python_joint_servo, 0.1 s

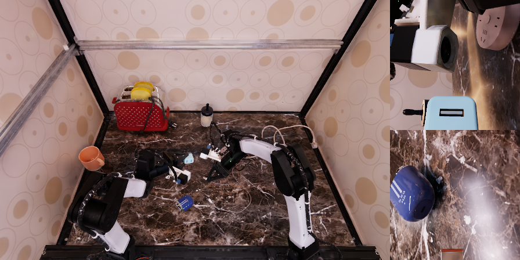R joints 28 124 88 -56 -52 -36, 290 -6 66, -39 68 -62, 73 -18 -66, 13. L joints -15 94 30 48 41 89, 351 101 131, 54 -81 -22, -30 6 -95, 27. Camera -124 62 885, 64 0 -77, 0 -100 1
right.servo_j([0.485, 2.166, 1.542, -0.985, -0.901, -0.632])
right.gripper.move(0.013)
left.servo_j([-0.259, 1.646, 0.517, 0.837, 0.710, 1.551])
left.gripper.move(0.027)

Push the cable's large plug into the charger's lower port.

right.servo_j([0.437, 2.039, 1.412, -0.834, -1.085, -0.377])
right.gripper.move(0.000)
left.servo_j([-0.305, 1.714, 0.498, 0.969, 0.667, 1.488])
left.gripper.move(0.000)
